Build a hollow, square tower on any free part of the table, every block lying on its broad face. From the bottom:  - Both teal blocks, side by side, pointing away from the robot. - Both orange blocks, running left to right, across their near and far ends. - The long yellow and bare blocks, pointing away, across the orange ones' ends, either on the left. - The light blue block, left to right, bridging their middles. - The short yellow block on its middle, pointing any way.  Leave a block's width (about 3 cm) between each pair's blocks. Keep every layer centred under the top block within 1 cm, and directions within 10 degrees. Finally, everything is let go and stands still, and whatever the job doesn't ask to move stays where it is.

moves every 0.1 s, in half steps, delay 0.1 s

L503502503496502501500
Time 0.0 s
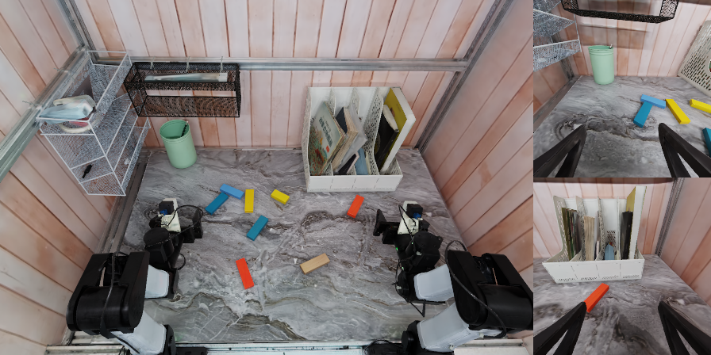C550 R601688375506515599600499494090 L442689375504519598600494497090

L506504507492506500500
L513508517480514503500
L522504527472522505500
L528506536461528508492
L533522533449534511492
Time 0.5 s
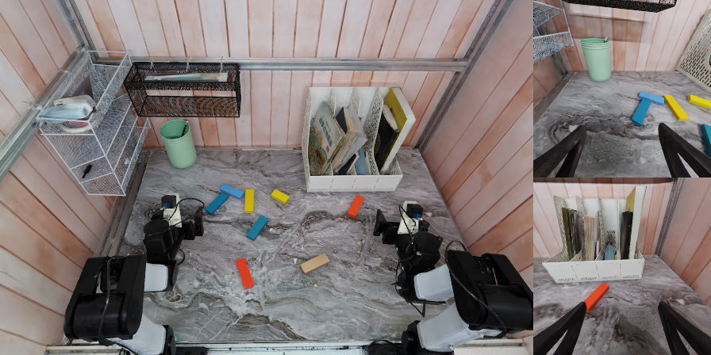C550 R601688375506515599600499494090 L443690379509528596600494492088

L539544529438538514491
L542556520432540518495
L544566517427542521493
L547576513422544525495
L550574508421546529493
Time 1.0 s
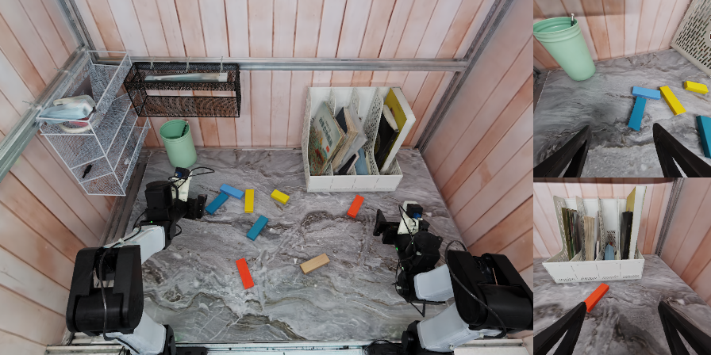C550 R601688375506515599600499494090 L448690391522555580596500473075

L552568503421548531495
L548564496426546534493
L541560489429542535495
L526554474442532530500
L514544465453524525500
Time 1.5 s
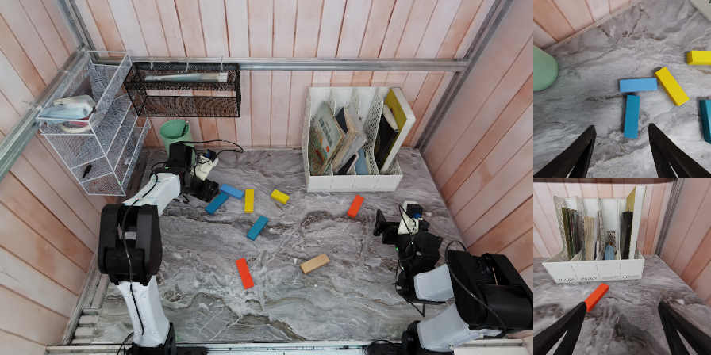C550 R601688375506515599600499494090 L457696402526584548586503449065

L501532456465514517500
L497520466476508510500
L499514473485504506500
L501510481490504503500
L503508487492504502500
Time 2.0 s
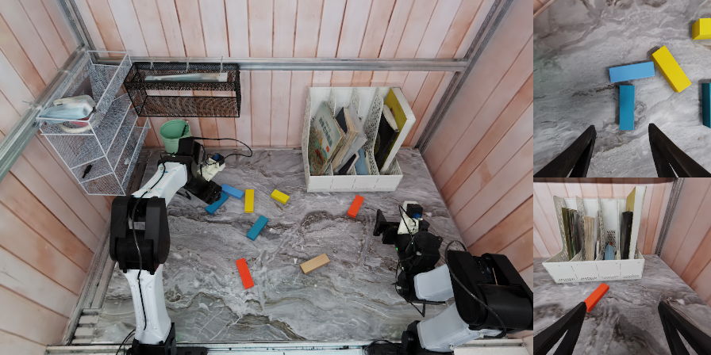C550 R601688375506515599600499494090 L458700399522592533582501443065

L503508489492502502500
L504506493494502502500
L503504497
hold
hold
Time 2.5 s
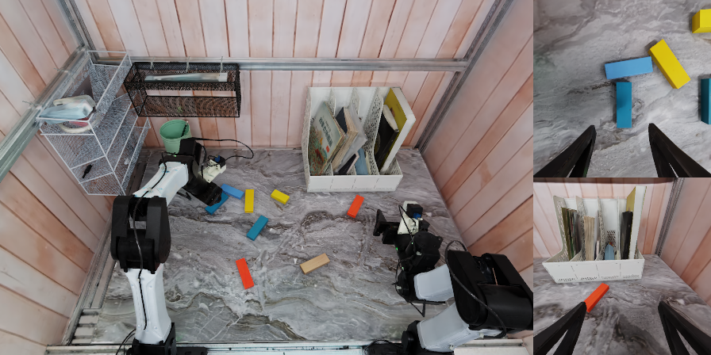C550 R601688375506515599600499494090 L458701397521593530581500441065

hold
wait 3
L509506510
L517512518
L520540520
L519566518
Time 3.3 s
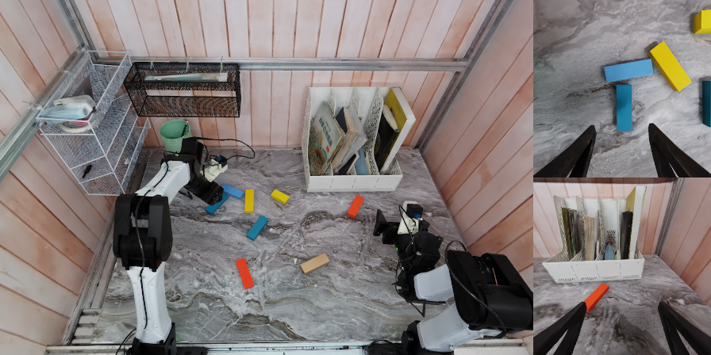C550 R601688375506515599600499494090 L460702399521593529580500441065

L509572512
L503572505
L500554500501494498500
L499534504503494497500
L501518504503496497500
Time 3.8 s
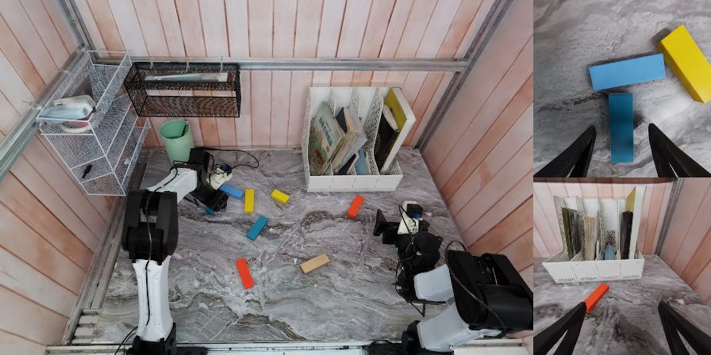C550 R601688375506515599600499494090 L461714400521594528580500440065

L501512504
L499512498
L498512494
L500512492
L500512492
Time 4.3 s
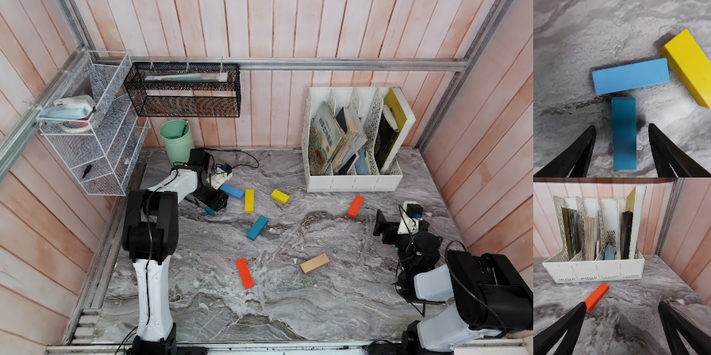C550 R601688375506515599600499494090 L461715401521593530580501440065

L498512494498496499460
L499508498499496498460
L500504500500498500473
L499502498500500500490
L499484498500500500490
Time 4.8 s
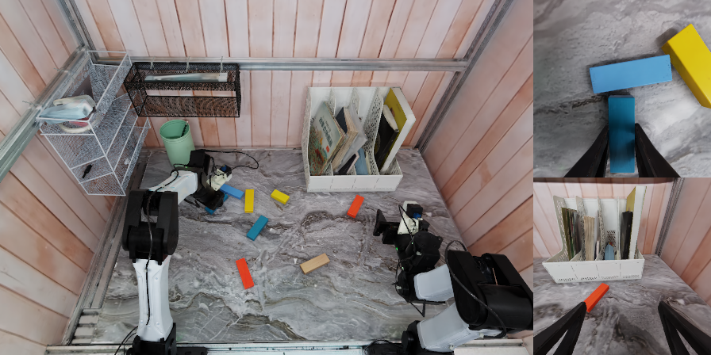C550 R601688375506515599600499494090 L461716401521593530581500441029

L499464498500500500491
L511422493
L522378488
L575374470504488499490
L621382450506478498490
L655414428506466498490
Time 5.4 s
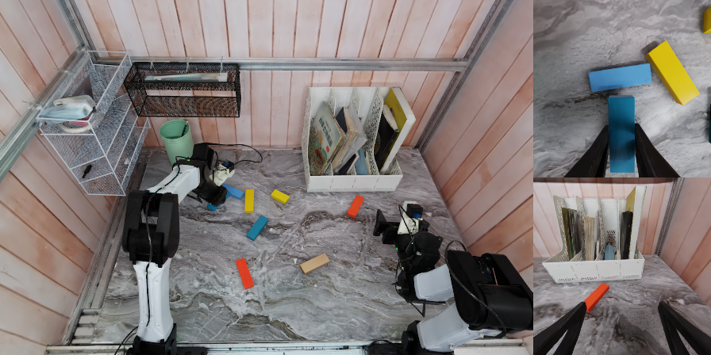C550 R601688375506515599600499494090 L471704397520593529583500444029

L661450419502456499490
L645476423500444500490
L632480436504434499490
L628482444506430498490
L630490445506428500490
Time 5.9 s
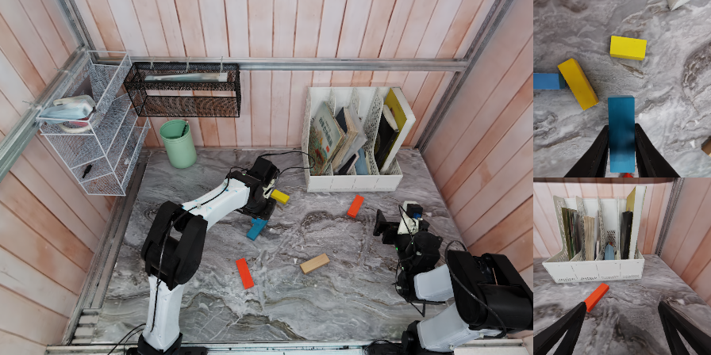C550 R601688375506515599600499494090 L504702380515594530591499459029

L626504453506430500490
L613518452505432503490
L571518465503444503490
L539510482503454505490
L503494497505466505490
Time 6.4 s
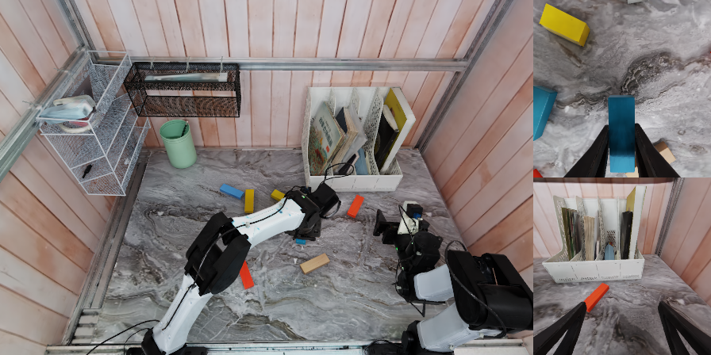C550 R601688375506515599600499494090 L534707368506594534599498488029

L484484510507476504490
L480480511507486504490
L484480510505492505490
L486480508506494507490
L486480508506496507490
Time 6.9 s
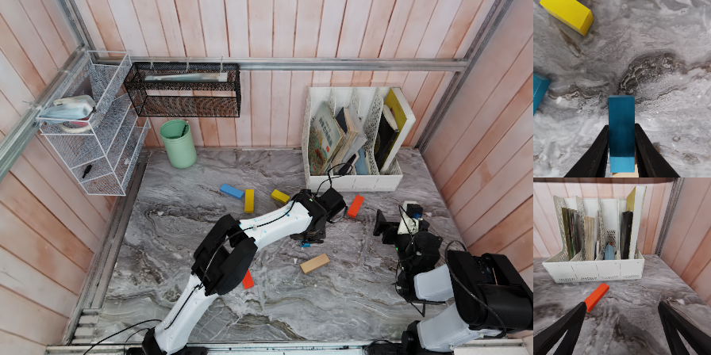C550 R601688375506515599600499494090 L534708367502594534600498499029

L490482509505498505490
L494486508
L497488505
L499490504
L501492502
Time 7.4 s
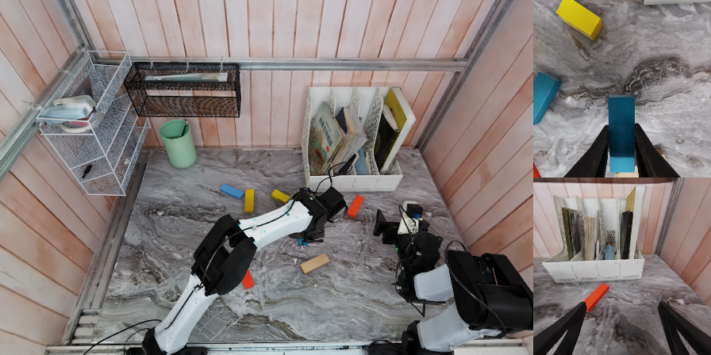C550 R601688375506515599600499494090 L533706368499593536600501501029

L501494502
L501494502
L501494502
L501494502
L502494501
L502494501
L502496501
L502496499
L502496499
L502496499
L502496499
L502496499
L504510499
L504526501
L504544499
L501564496
L498564494
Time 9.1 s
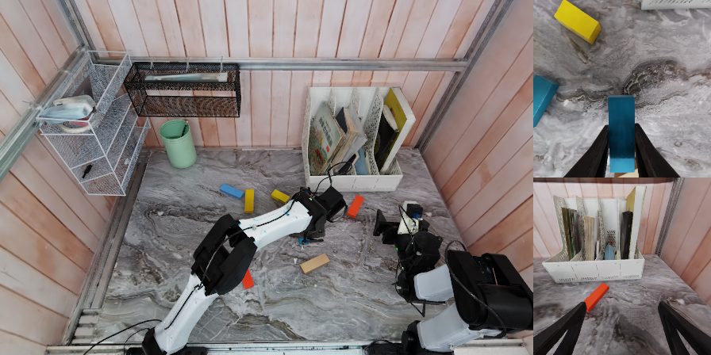C550 R601688375506515599600499494090 L533707369500593538600500501029

L499558496
L499548496
L497546495
L494542491495500505490
L494542491493500506490
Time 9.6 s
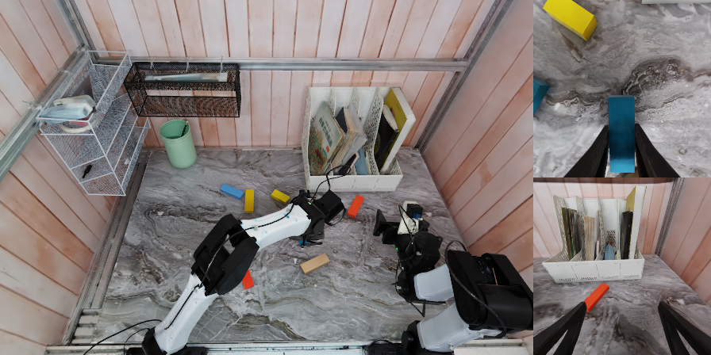C550 R601688375506515599600499494090 L534710369502592539600498501029

L493542489493500506490
L491542490493500506490
L491540490493500506523
L494534491493500506523
R497502505496502501500 L497522495497500503515
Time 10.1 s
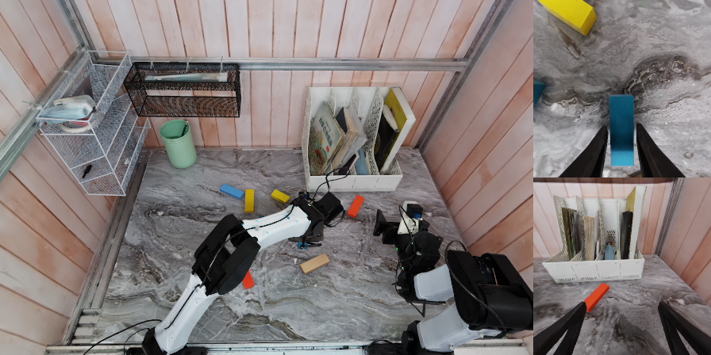C550 R601688375506515599600499494090 L533714369500593538600500501050

R492506508492506500500 L499506496
R481510522480514503494 L499482498
R474508536472522503494 L502464499
R473510546463532508492 L498420501
R476530543453540508495 L494374502499502498500
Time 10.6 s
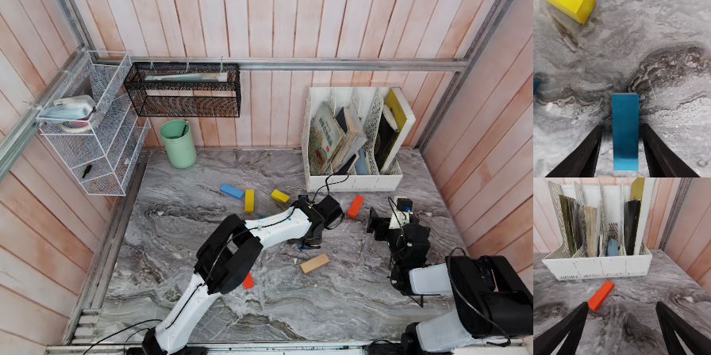C550 R595689379508524597600499492084 L532715368498593536600502501050

R480550536441544511492 L447370510501522496500
R483562529437548512494 L392386514503540497500
R484572525433548513492 L351420516504558499509
R480576520432548516495 L356446525505570497509
R481570513434546517493 L392472530508576492508
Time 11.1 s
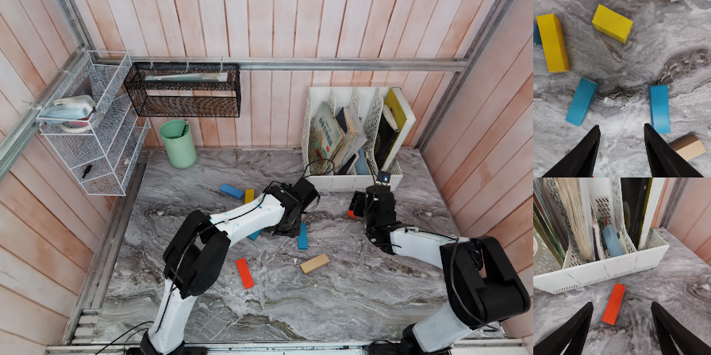C550 R586692392522552583596503472072 L513702369501595532599503486056

R479562507439544518495 L417490524510580491500
R488552493450538513495 L453490518512568491500
R493544481459530509500 L479482516513556488500
R503532470470520504500 L506468517515538488500
R506520476481512499500 L520462511513526488500
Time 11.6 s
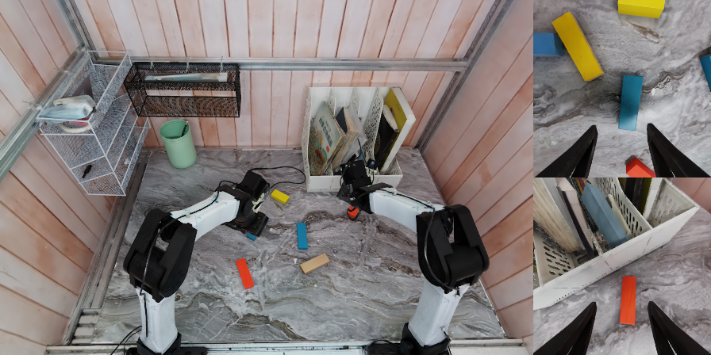C550 R581700398529575559588503453064 L492706372512596527589502455061

R504512482489508499500 L523458508512516491500
R502506491493506498500 L519460508512510491500
R499502496 L517460508510506491500
L514460507510506491500
L512464505508504492500
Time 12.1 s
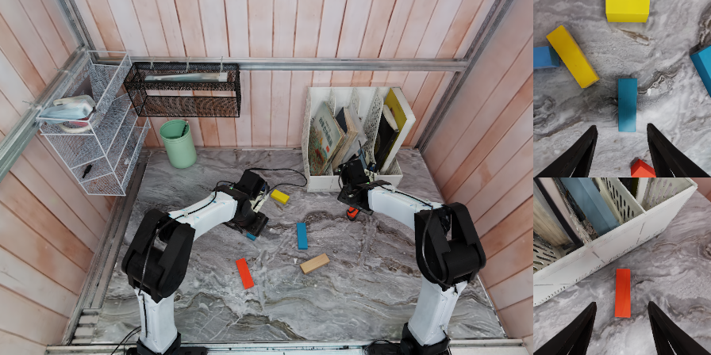C550 R581701396531579553586500449064 L494704373517594529585501448061

L510476506507502494500
R504500499 L505492503
R504498501 L502502501
hold
hold
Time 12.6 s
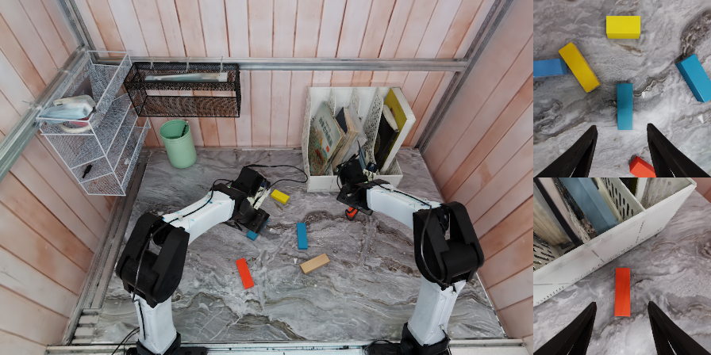C550 R581702395532579552586499448064 L495701374520593532585500447061

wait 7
L508510506
L518516514
L521542517
L520566520
L510572516
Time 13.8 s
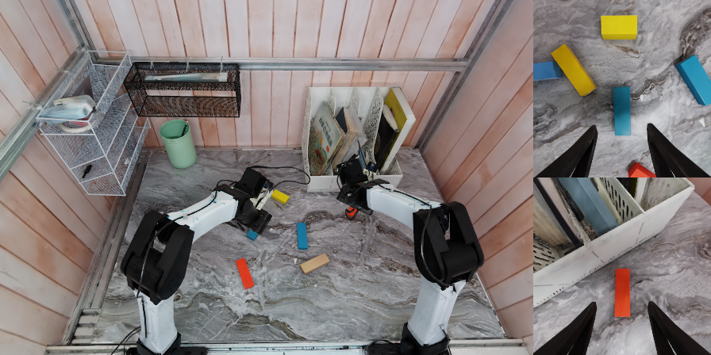C550 R581701395533579552585499448064 L497705375520593531584500445061

L503570510
L500554506
L500540506
L500524508
L499518504
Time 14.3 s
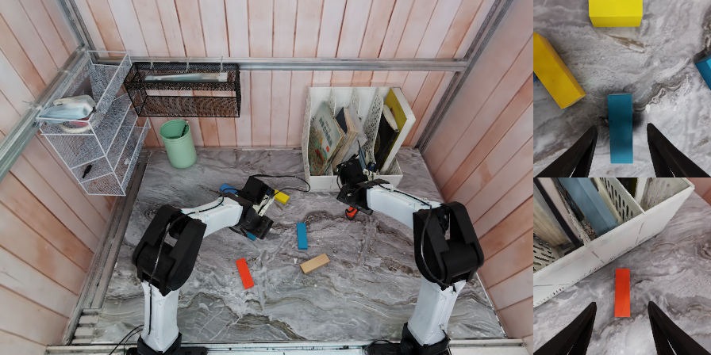C550 R581701395533579552585499448064 L498714376521593532584500445061

L496518501499494502500
L496518499497494503500
L495518497495496503500
L495516497497496503500
L495510497499498502460
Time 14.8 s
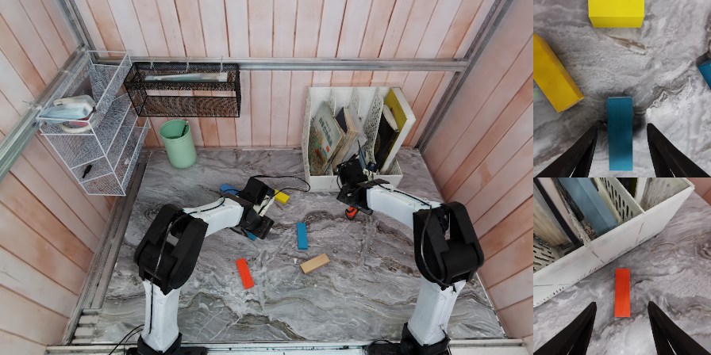C550 R581701395533579552585499448064 L498715376520593532584500446061

L496504499501498502460
L498502499501500502476
L498500499500500500490
L498480499500500500490
L498460499498500501490
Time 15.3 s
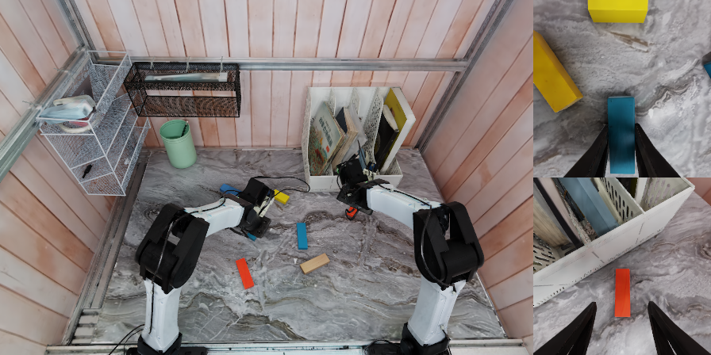C550 R581701395533579552585499448064 L498716376520593532585500447029

L511418495498492501490
L524378490500484500490
L557388481503460497490
L579414469505438497490
L579466461501422498490
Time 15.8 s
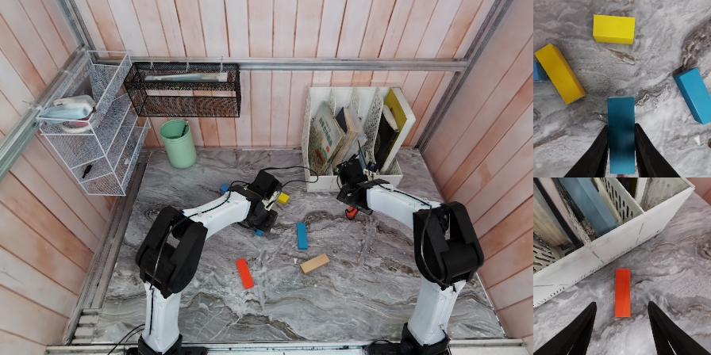C550 R581701395533579552585499448064 L507703374516593534591500458029

L565506462498414501490
L530528480497422503490
L504532491497436505490
L488510501501456504490
L487490512504472501490
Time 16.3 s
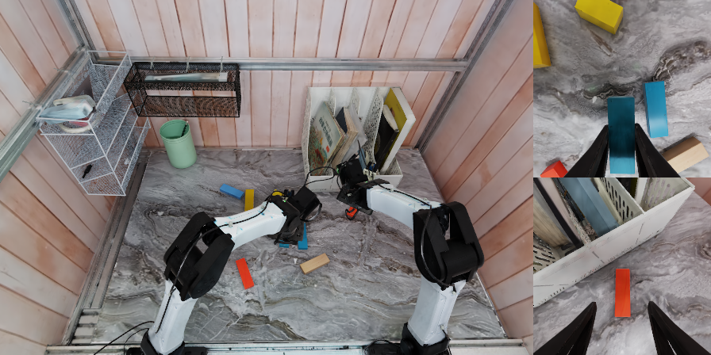C550 R581701395533579552585499448064 L519708366502594534600500494029

L489482515506484500490
L491482513504490501490
L493484512504494501490
L492484510
L494486510
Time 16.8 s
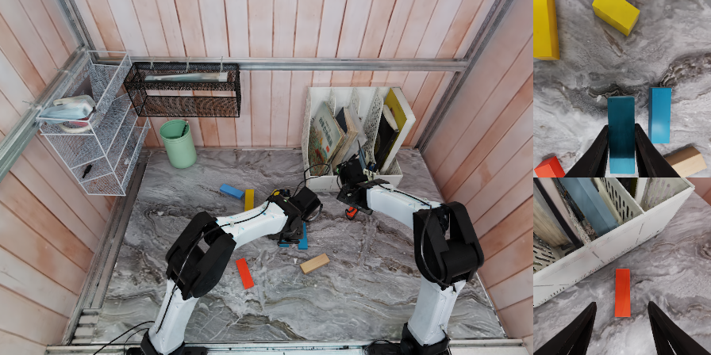C550 R581701395533579552585499448064 L518707367500593536600500500029

L495490505
L497492503
L498496501
hold
hold
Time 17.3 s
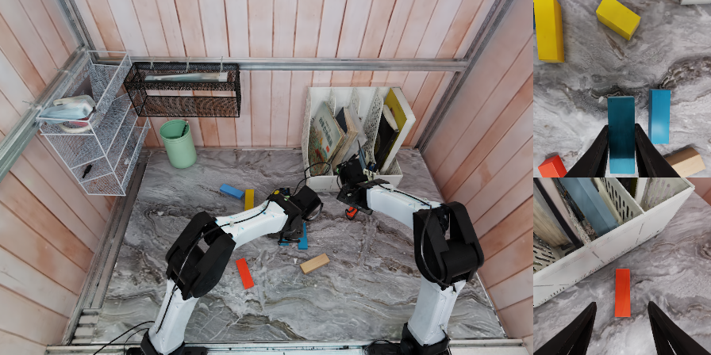C550 R581701395533579552585499448064 L518706368499593537600501501029

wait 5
R501512504 L501510504
R504524507 L502522508
R506550509 L504540509
R506572507 L504560507
R504578501 L501566502
R506572498 L498566499495502505490
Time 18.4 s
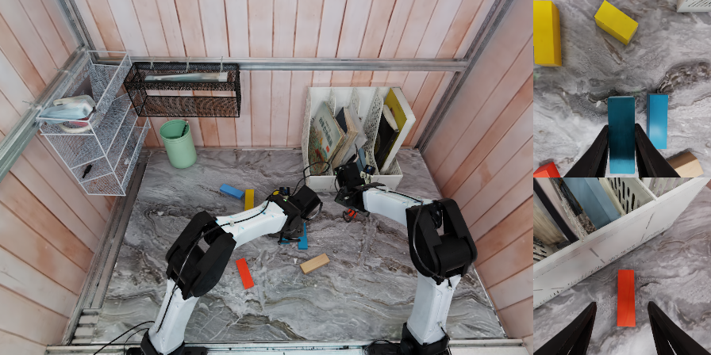C550 R581708397532579552586499448064 L519708369501592538600498501029

R506546500 L498550499495502505490
R507528502 L500534500
R507514502 L499530498
R508512498 L499528496
R509512494 L497528497
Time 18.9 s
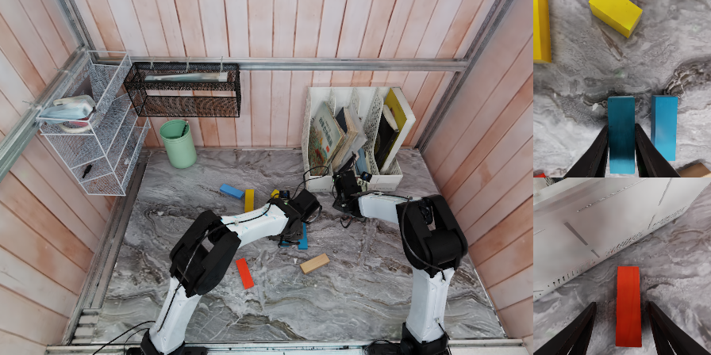C550 R580715398532578553586500449064 L519712369500593538600499501029

R508514492 L497528497
R510514489 L497526497497502503522
R510514489 L499516496499502502522
R508514490498500499460 L499506496498502501515
R505510495498500501460
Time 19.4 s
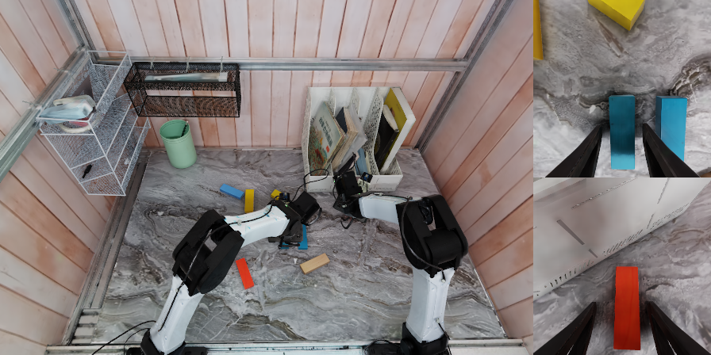C550 R581716397532579553586500448045 L519715369499593537600500501050

R501504498500498500474 L499486498
R499502498500498500491 L499472498
R499484496498500501491 L496428491
R501466496498500501491 L493386487
R487422491498494501490 L460380450501488498500
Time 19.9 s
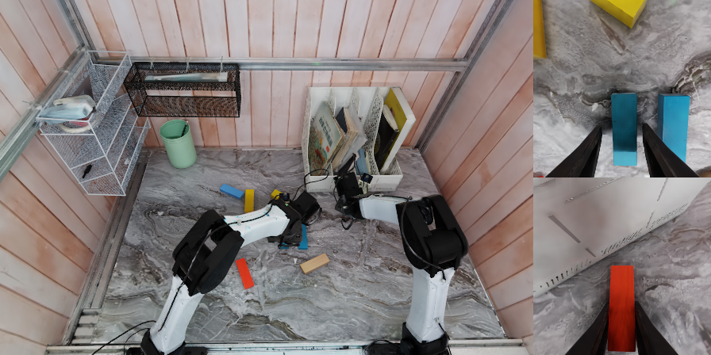C550 R581717397532578553586499449028 L518712368497594535600503501050

R474380488498490501490 L425388412503478495500
R437376479502456501490 L393426375503464497509
R405388477509426502490 L383462361499456498509
R386428466506400500490 L396492370501454498508
R381460463502388499490 L406504384503454497500
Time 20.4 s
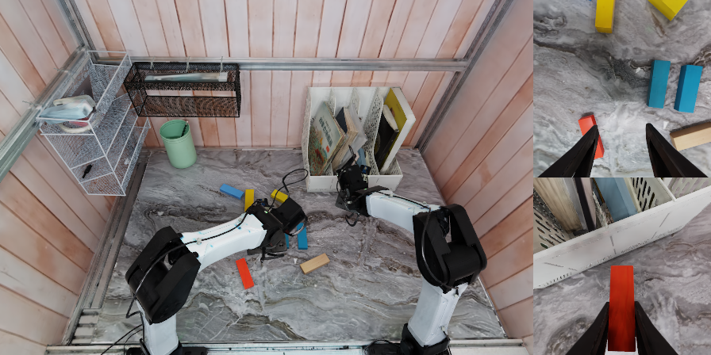C550 R575703393521579557595499467028 L501700350493594535599502516059

R383470473504384501490 L429502417505462497500
R383464479509380504490 L452498444507468494500
R378456478514378507490 L476492473507478494500
R378454476515376509490 L488490487505486497500
R381456471515376509490 L497486495505492497500
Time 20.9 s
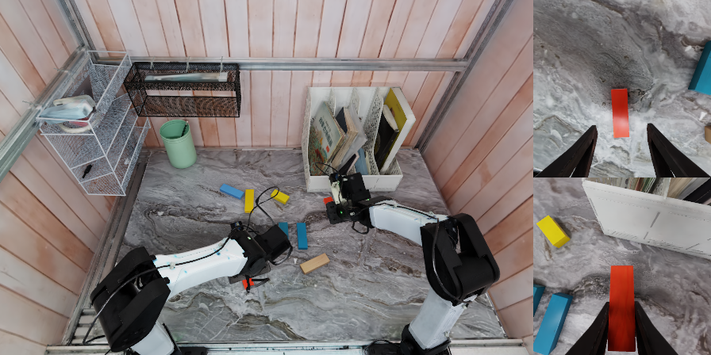C550 R558705385482583553594499534028 L490703337486593533594502534061

R382460469513376509490 L499484496503496497500
R382466469511376510490 L498486494
R385482462506374507490 L498486494
R394496449503378505490 L498486494
R399500439502382506490 L497490495
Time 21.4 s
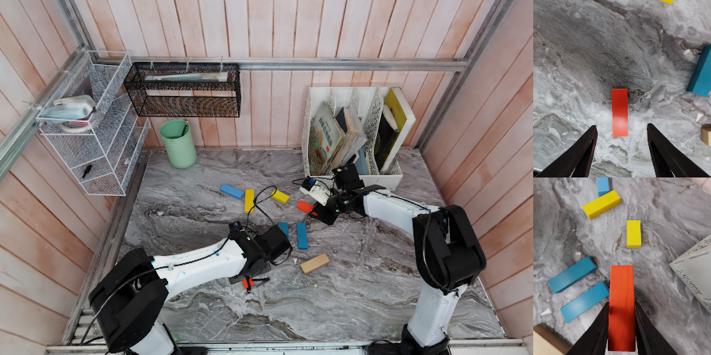C550 R540703383448580530549498587028 L490702336487593534593500536061

R423496442500406506490 L495496495
R441492447498428507490 L497500497
R464486456496454507490
R475482467496472507490
R481480474496482507490
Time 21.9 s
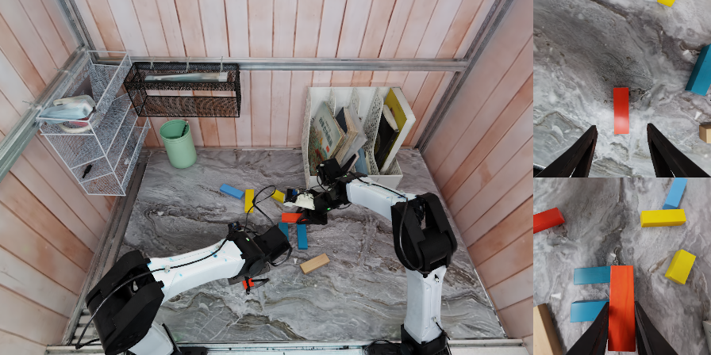C550 R530705378440580505504497600028 L490701336487593534593500536061

R480480480496488507490
R480478487496492507490
R480478489496494507490
R483482490498494507490
R489492490497496505490
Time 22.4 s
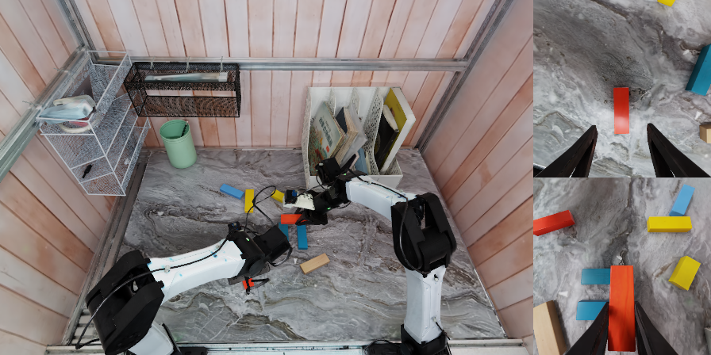C550 R529704376439579501499498600028 L490701336487593534593500536061

R494496493
hold
hold
hold
hold
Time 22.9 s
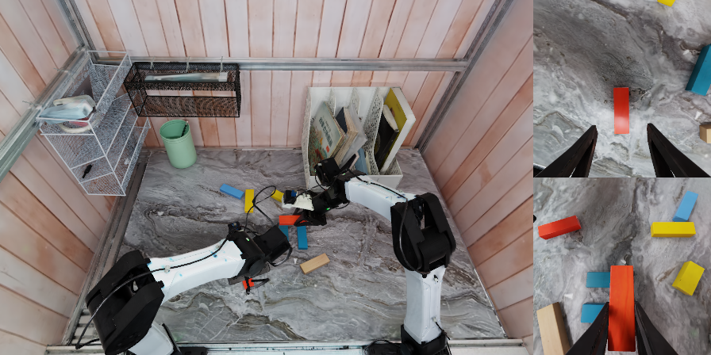C550 R528703375438578499498500600028 L490701336487593534593500536061

R502512506 L497520505
R504524509 L494540510
R505540511 L492568510
R505554511 L494586508500498500500
R506550509 L497576511
R507542504 L503556512
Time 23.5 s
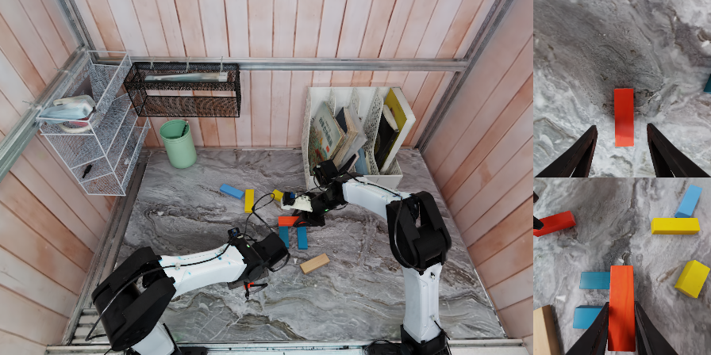C550 R527707376438578499497500600028 L488710335486593534593501536061

R507528502 L508528514
R506518500 L505516513
R508516500 L500512508
R510516497 L495512503
R510516497 L492514502
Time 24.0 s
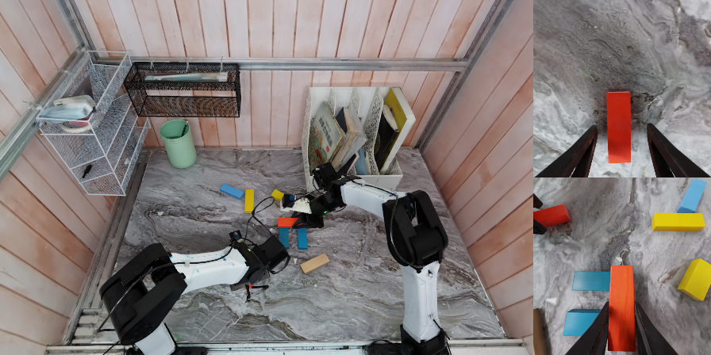C550 R527710377437578500497498600028 L490714337488593536593498536061

R509516496 L490514501
R505512495498502499524 L492514500497500503460
R501506498499502498524 L494510500499500502460
R500500500499502498516 L500504500499502502476
L499502498499502502491
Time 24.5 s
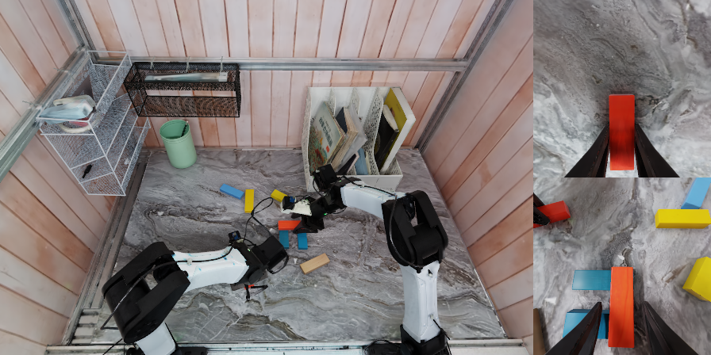C550 R527711376437578499497499600050 L489715337487593535593499537028

R504484501 L499482498499502502491
R504468501 L500464500500500500491
R512420499499508498500 L515422509500512500490
R516372500501514498500 L530384521502522499490
R546360494503546497500 L558388539503554495490
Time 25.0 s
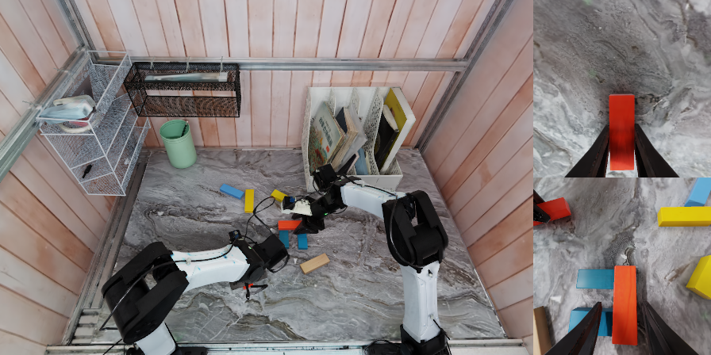C550 R528708375438579497498503600050 L490709338487593535594501533028

R573368487506576492500 L567416542501580498490
R596410479501602489500 L567458536497600503490
R603446490496616486500 L576476536497612503490
R598470503496624486500 L588480543499620498490
R598474510497628488500 L597482547500624494490
